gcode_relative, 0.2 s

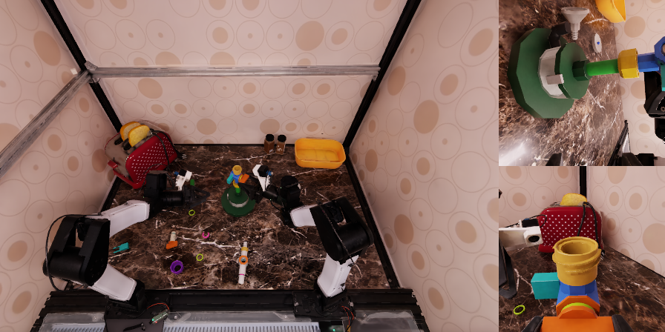R 381 -45 184, 51 86 -1, 86 -51 -2, 45. L 339 110 135, 31 -87 -39, -13 -45 89, 39. Camera -131 -52 878, 64 -1 -77, -1 -100 1

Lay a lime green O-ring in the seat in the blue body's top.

T1 G91 G1 X0.0 Y0.0 Z0.0 A0.0 B0.0 C0.0 S33.9
T2 G91 G1 X-8.0 Y15.3 Z-9.7 A6.6 B-4.3 C-0.4 S39.1
